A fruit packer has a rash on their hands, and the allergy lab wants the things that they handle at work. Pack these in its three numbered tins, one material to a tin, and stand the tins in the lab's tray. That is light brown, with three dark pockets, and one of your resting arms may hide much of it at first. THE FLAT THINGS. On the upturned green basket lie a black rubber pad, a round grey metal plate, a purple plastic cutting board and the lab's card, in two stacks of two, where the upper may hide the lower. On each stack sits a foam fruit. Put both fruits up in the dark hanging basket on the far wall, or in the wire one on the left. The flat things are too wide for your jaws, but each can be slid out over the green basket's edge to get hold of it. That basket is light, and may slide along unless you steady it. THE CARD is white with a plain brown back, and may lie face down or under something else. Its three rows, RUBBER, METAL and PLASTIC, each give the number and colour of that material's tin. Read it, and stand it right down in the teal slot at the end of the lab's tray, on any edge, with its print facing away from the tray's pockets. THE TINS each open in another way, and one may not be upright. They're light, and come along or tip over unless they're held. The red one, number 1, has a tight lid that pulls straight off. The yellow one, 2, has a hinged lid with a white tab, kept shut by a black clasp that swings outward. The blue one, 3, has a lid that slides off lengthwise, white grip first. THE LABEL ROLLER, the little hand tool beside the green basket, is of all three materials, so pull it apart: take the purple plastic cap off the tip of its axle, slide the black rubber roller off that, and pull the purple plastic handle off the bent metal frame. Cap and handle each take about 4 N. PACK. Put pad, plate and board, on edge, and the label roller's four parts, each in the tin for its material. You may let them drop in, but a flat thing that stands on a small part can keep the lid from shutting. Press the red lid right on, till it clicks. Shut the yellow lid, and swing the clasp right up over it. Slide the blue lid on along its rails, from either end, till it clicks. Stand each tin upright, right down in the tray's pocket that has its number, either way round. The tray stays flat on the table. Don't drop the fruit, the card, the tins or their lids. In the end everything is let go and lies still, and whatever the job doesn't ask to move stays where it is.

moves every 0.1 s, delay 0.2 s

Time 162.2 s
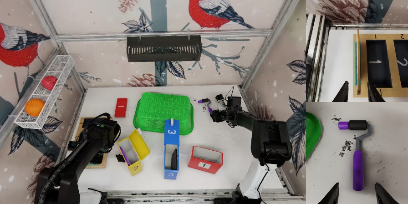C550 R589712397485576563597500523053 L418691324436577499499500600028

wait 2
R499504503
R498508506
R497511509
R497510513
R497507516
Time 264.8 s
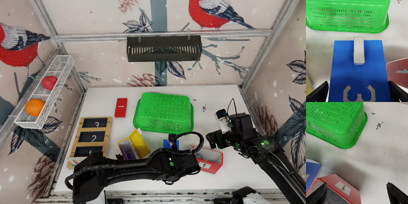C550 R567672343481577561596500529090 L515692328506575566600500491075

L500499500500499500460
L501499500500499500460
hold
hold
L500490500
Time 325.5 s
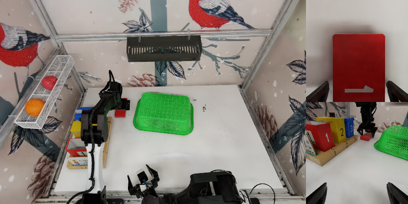C550 R476700312452515586587500549090 L441720420500591541600500499088

L500502499
L500502499
hold
hold
hold
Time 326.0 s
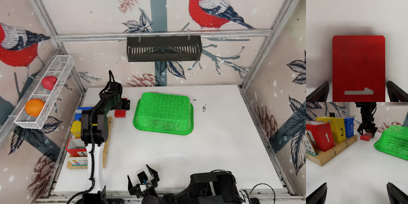C550 R476700312452515586587500549090 L441721420500591542600500499088

L500500500500500500460
L500500500500500500460
L500500499500500500460
L500500500500500500460
L500500500500500500460
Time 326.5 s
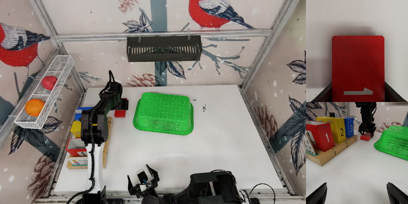C550 R476700312452515586587500549090 L441721420500591542600500499068

L500500500500500500460
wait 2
L500490499
L500481499
L505466495500495505490
L510451491501491511490
L517429480504482518490
L521408471507475523490
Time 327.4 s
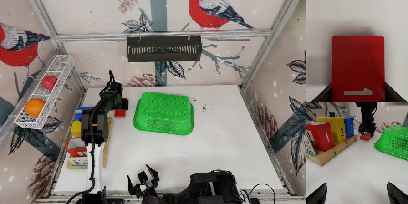C550 R476700312452515586587500549090 L442720418496592539600504502068

L511392461512467525490
L496387453515461525490
L471399438515456522490
L453412428515452519490
L439428420515451515490
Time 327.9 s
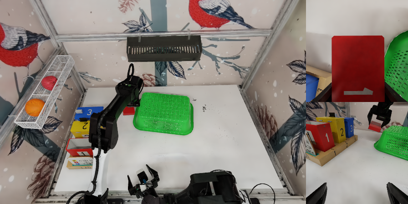C550 R476700312452515586587500549090 L455692405461583540591527532068

L435439415515452512490
L434454413514454507490
L432462414515455503490
L430474415514456498490
L433483416513457495490
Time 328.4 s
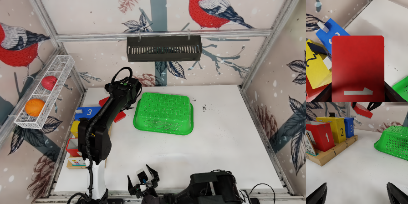C550 R476700312452515586587500549090 L437676380437574525561527575068

L443494421510461491490
L454504427508464487490
L469511441505471485490
L481513455503478485490
L492514471502485487490
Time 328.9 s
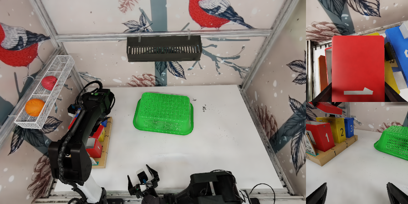C550 R476700312452515586587500549090 L411675349440580498512512599068

L497514479501489489490
L500511486501493493490
L500507490501496496490
L500500493502497499490
L499494493
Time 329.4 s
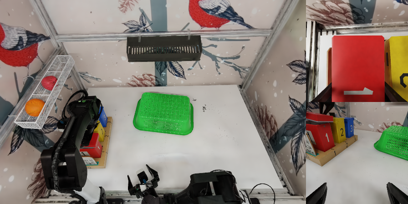C550 R476700312452515586587500549090 L409684342451587490500511599068

L498491493
L498491491
L498491491
L498491490
L498492490
